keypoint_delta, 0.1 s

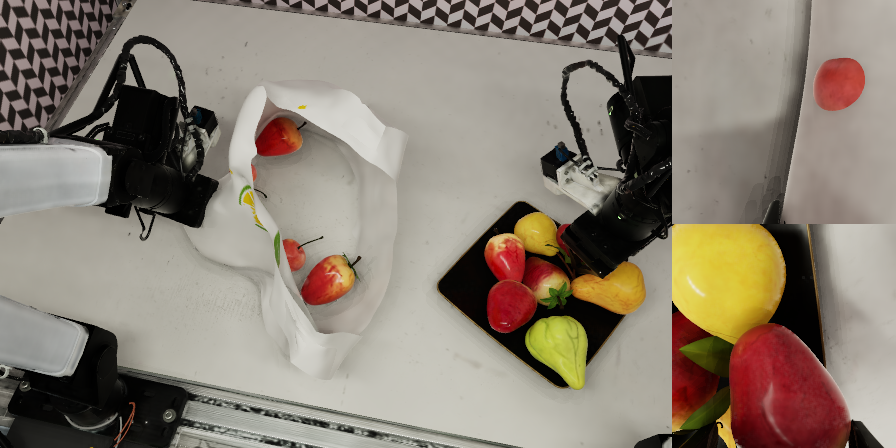R 318 614 354, 7 99 13, 81 -13 57, 65. L -199 666 466, 20 87 45, 92 0 -40, 2. Camera 690, -1 84 54, 100 1 0

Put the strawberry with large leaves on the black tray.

R469462481499498497481503506 L500500500496500502504500498
